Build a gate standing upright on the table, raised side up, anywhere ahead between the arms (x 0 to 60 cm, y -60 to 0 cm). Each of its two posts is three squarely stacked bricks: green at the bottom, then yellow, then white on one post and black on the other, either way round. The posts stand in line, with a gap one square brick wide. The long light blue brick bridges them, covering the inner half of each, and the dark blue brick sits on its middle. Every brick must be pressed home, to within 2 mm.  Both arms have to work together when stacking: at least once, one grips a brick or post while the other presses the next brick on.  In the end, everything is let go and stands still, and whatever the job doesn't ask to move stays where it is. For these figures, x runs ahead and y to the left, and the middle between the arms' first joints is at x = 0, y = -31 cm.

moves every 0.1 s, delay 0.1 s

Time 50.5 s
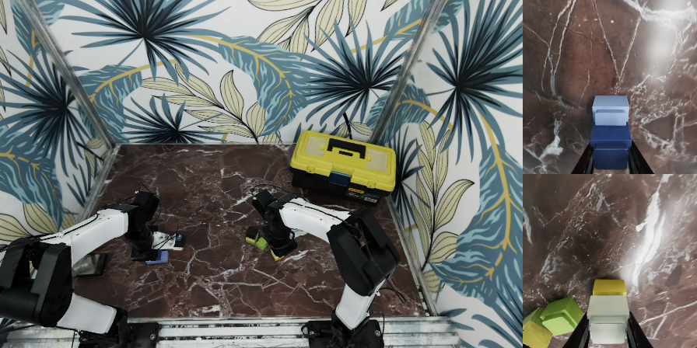C551 R518711344500600499548499412030 L420713341500600500509500400031

R503506495497501498490 L499500495
R503506495497501498490 L499500496
R503506495497500498490 L500500497
R503506495497501498490 L500500498
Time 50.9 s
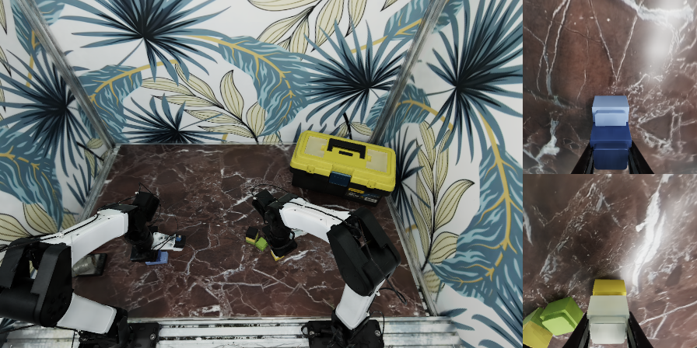C551 R518711344500600499548499412030 L419713341500600499510499400031

R503506495497501498490 L499500498
R503506495497501498490 L499500498
R503506495497501498490
R503506495497501498490
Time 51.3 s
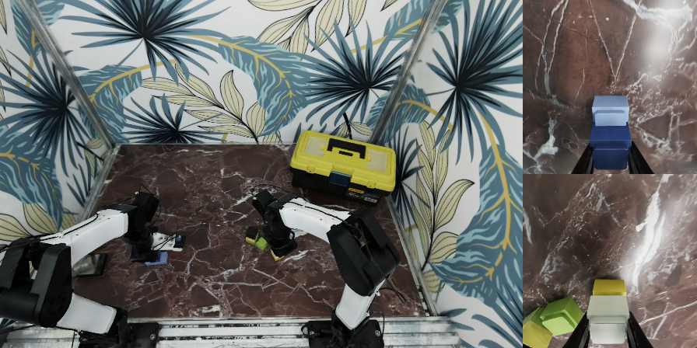C551 R518711344500600499548499412030 L419713340500600499510499401031

R503506495497500498490
R503506495497501498490
R503506495497501498490
R509506488494500495490 L500498501500500500508
R515506482491500493490 L500497500
R516506480491500493490 L500497501501500499514
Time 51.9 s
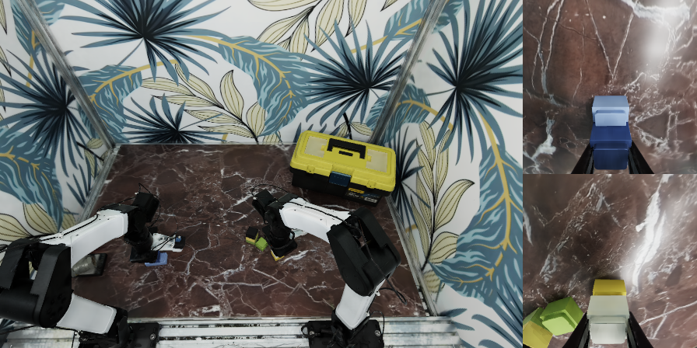C551 R518711344500600499548499412030 L419713339499600498510498401033

R517507479490500492490 L501497502501500499514
R518507478490500492490 L501498503502500499509
R519507477489500491490 L502498504
R519507477489500491490 L502508504
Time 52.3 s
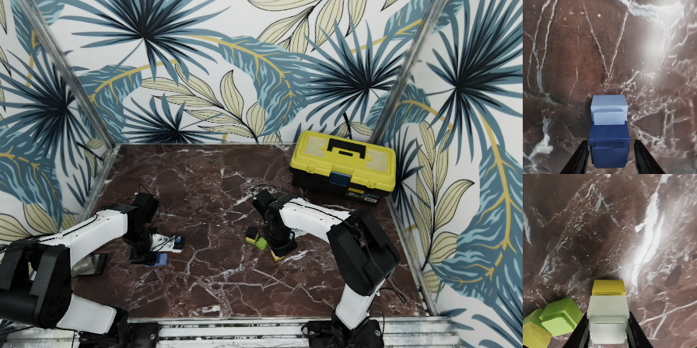C551 R518711344501600499548498412030 L419712339499600497510498401044

R518507477489500491490 L502518504
R510505486494500495490 L502519504
R503504495498500498490 L502514507
R500504498499500500490 L502508510
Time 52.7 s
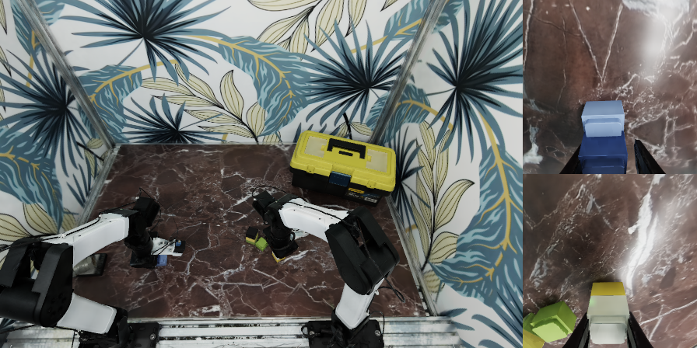C551 R519712343502600497548496413030 L419716338499600497510497401044

R501506496498500499490 L502505509502500499460
R503509494497500498490 L502504506501500499460
R504511492496500497490 L502504505501500500469
R505514490495500497490 L502504505501500500469
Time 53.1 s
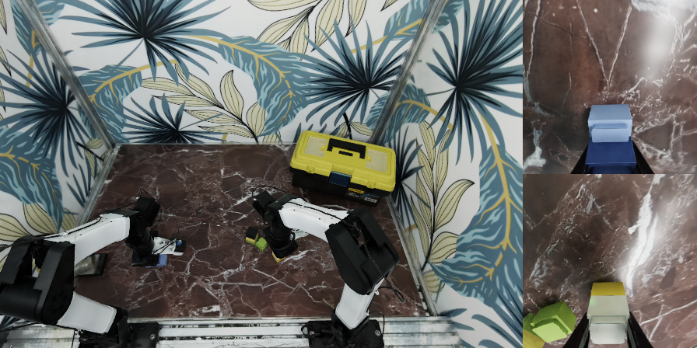C551 R519712343502600497548496413030 L419717339500600499510499401031

R505514490495500497490 L501504505501500500469
R505513490495500497490 L501504505
R504511492496500497490 L501504505
R503509493496500498490 L501504505
R502507495497500499490 L501504505
R501504497498500499490 L501504504
R500503498499500500490 L501504504
R500503498 L501504504
R500503498 L501504505
R500503498 L501504505
R500503498 L501504504
R500503498 L501504504
R500503498 L501504504
R500503498 L501504505
R500503498 L501504504
R500500499501500500490 L501504504
R500497500502500501490 L501504504
R500486500502497501490 L501504504
R500476500502493501490 L501504504
R500472500501485501490 L501504504
R500468500502479501490 L501504504
R498467502503475502490 L501504504
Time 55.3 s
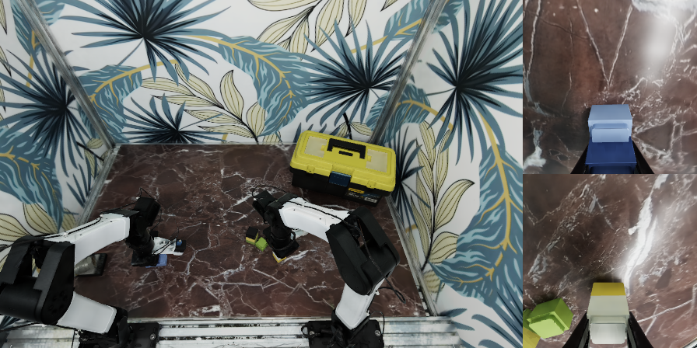C551 R519709342503600496559495420030 L419717339500600499510499401031

R498467502503473502490 L501504504
R498468502502472502490 L501504504
R498469502502471502490 L501504505
R498469502503470502490 L501504504
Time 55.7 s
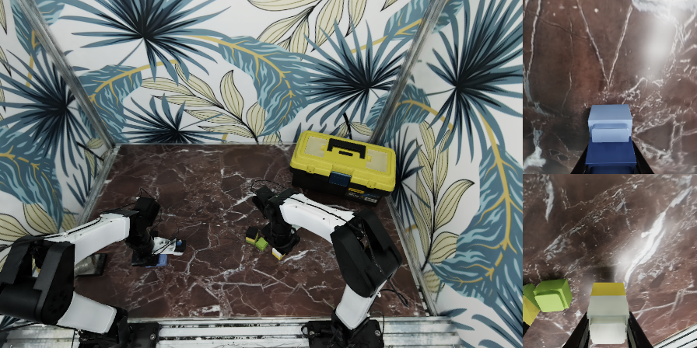C551 R519705343503600496578495438030 L419717339500600499510499401031

R498469501503470502490 L501504505
R497468502503470502490 L501504504
R497467503503470503490 L501504504
R496468504503470503490 L501504504
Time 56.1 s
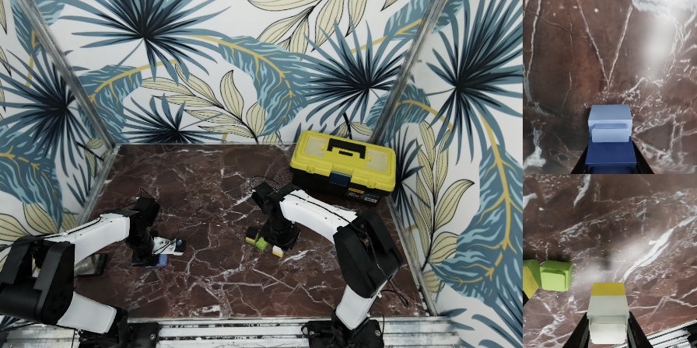C551 R519701344503600496591496459030 L419717339500600499510499401031

R495469503503470502490 L501504504
R494470503503470502490 L501504505
R493472503503470502490 L501504505
R491475504502469502490 L501504504
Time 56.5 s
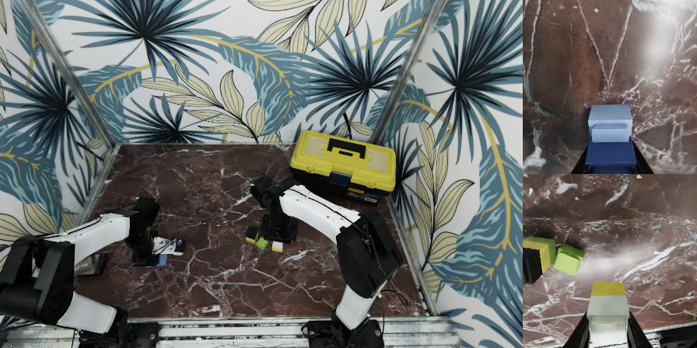C551 R517696345502600497599498489030 L419717339500600499510499401031

R490478505502469501490 L501504504
R488483506502469501490 L501504504
R488488505501470500490 L501504504
R488490506501470500490 L501504504
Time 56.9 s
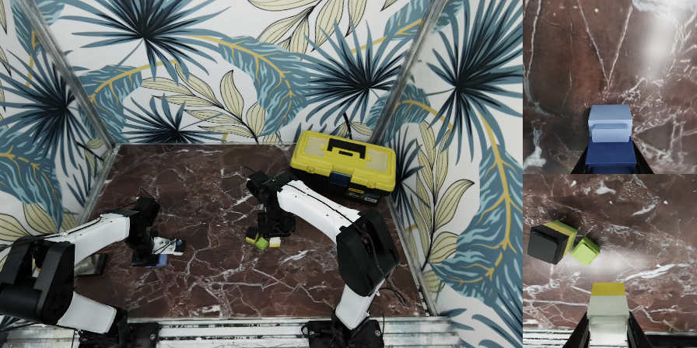C551 R514694347502600498598499517030 L419717339500600499510499401031

R487489507501470501490 L501504505
R487489508502470501490 L501504504
R487490507502469501490 L501504504
R487493507502469501490 L501504504
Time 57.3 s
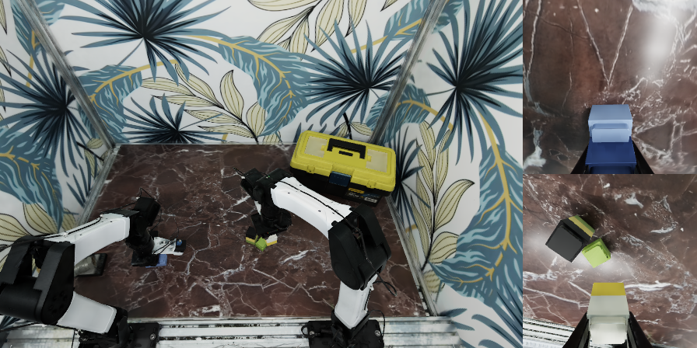C551 R511694349502600498591499541030 L419717339500600499510499401031

R488495507501469501490 L501504504
R489498506502470502490 L501504504
R490499505502470502490 L501504504
R491503504502477502490 L501504504
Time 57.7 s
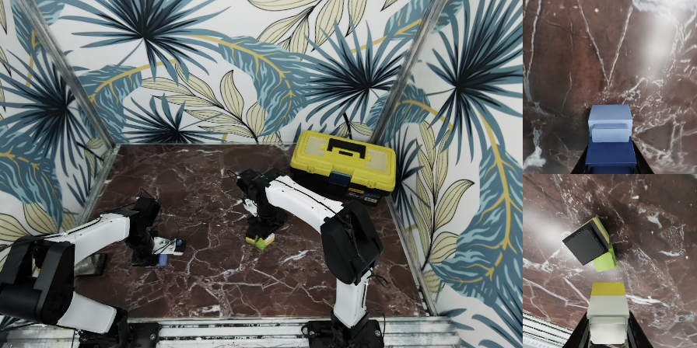C551 R510696351502600497576500564030 L419717339500600499510499401031

R493507503502484502490 L501504504
R494510502502490502490 L501504504
R496509500502493502490 L501504504
R495506501502495502490 L501504504
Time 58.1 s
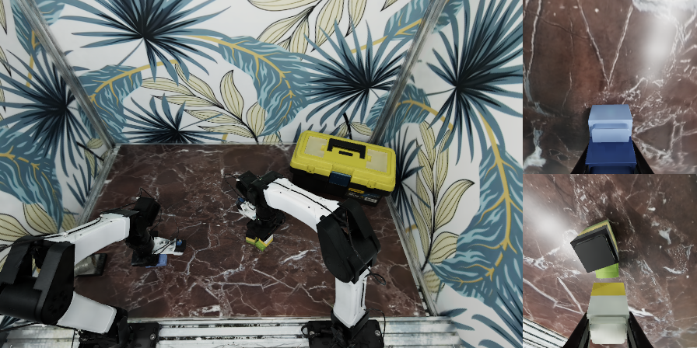C551 R509700351502600498568500574030 L419717339500600499510499401031

R494504502502496502490 L501504504
R494503502502497502490 L501504504
R495504501502497501490 L501504504
R496503501501497501490 L501504504
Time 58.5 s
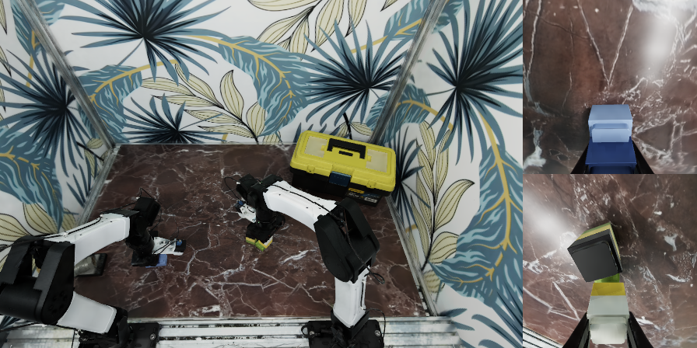C551 R509704351502600498566500575030 L419717339500600499510499401031

R496500501501498501490 L501504504
R495497501 L501504504
R496496500 L501504504
R496495499 L501504504
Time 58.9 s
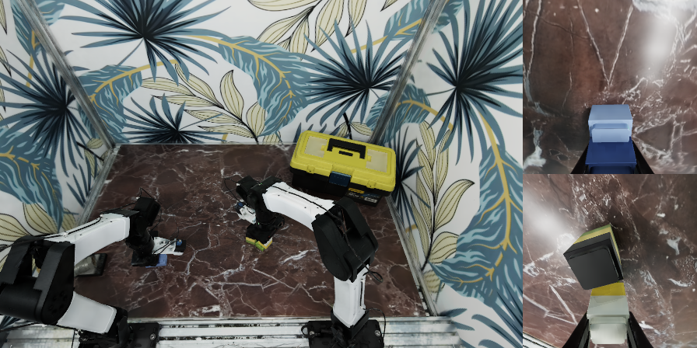C551 R509705352502600498565500576030 L419717339500600499510499401031

R496495499 L501504505
R497495499 L501504504
R497495500 L501504504
R498496500 L501504504
R498496500 L501504504
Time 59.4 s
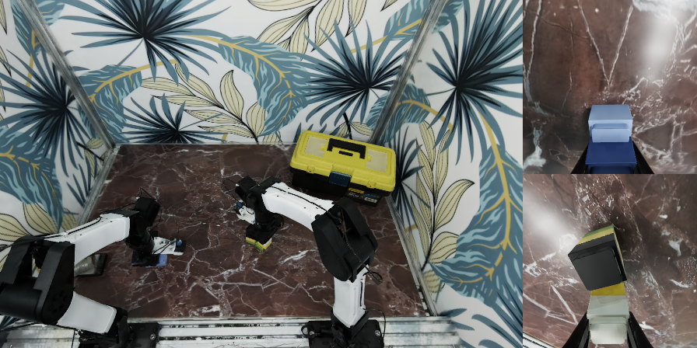C551 R508704351502600498564500577030 L419717339500600499510499401031

R499496501 L501504504
R499496501 L501504504
R499496501 L501504504
R499496501 L501504504
R499496501 L501504504
R500496501 L501504504
R500497501 L501504504
R500498501 L501504504
R500498501 L501504504
R500498501 L501504504
R500498501 L501504504
L501504504
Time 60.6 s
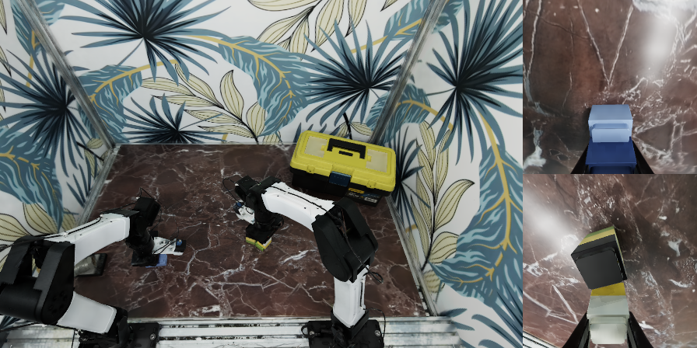C551 R508704351502600499564500577030 L419717339500600499510499401031

L501504504
L501504504
L501504504
R500492500 L501504504
R500484500 L501504504
R500473500 L501504504
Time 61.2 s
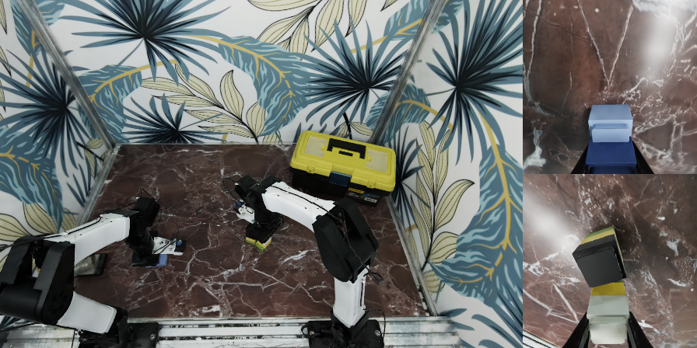C551 R507702352501600499564500577030 L419717339500600499510499401031

R501467499 L501504504
R503477497 L501504504
R504489495 L501504504
R506501493497500498490 L501504504
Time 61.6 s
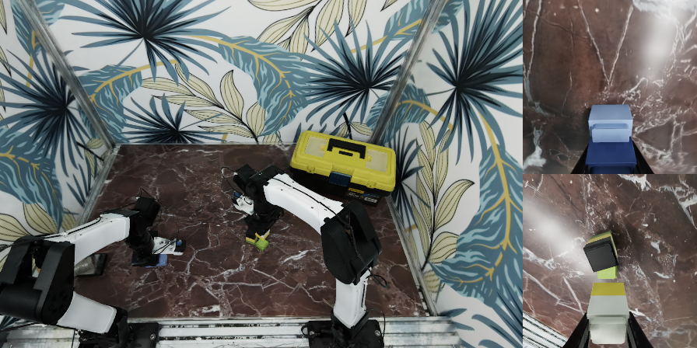C551 R507693353500600501564499576030 L419717339500600499510499401031

R504504495498500498490 L501504504
R502504497 L501504504
R502504497 L501504504
R502504497 L501504504
R502504497 L501504504
R501503497 L501504504
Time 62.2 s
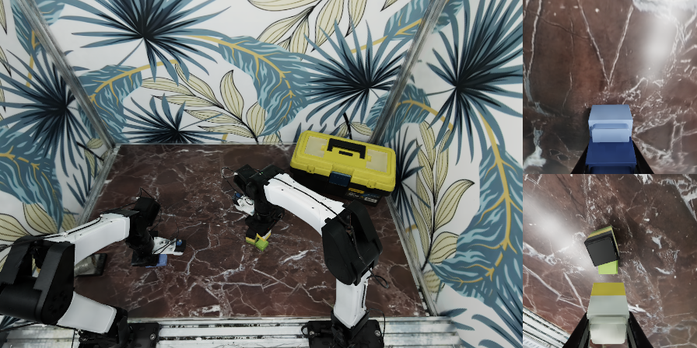C551 R507693352501600500564500577030 L419717339500600499510499401031

R501502498 L501504504
L501504504
L501504504
L501504504
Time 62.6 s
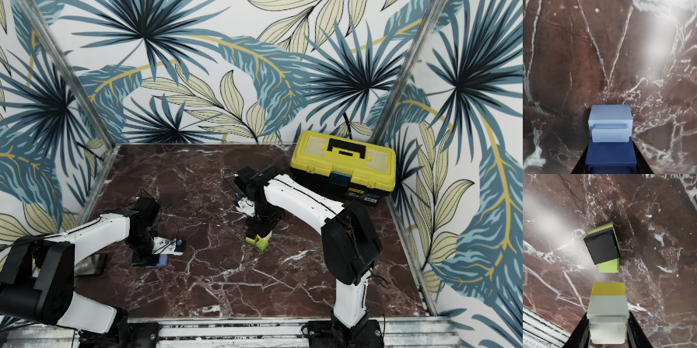C551 R508694352501600499564500577030 L419717339500600499510499401031

L501504504
L501504504
R509493497500504500490 L502489504500498500490
R518487494500509500490 L502474504500494500490
R518487494500508500490 L502474504500494500490
R526491492500511500490 L505464504501490499490
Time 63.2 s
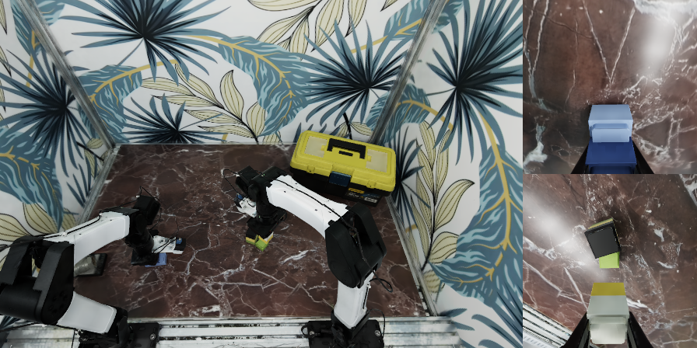C551 R511690350500600501567499574030 L419712340500600499515499401031

R533498490499514499490 L508459500500487499490
R537501488498515499490 L511454500500485499490
R538499489499517500490 L523458501500483499490
R538499489500517500490 L532466498499482500490
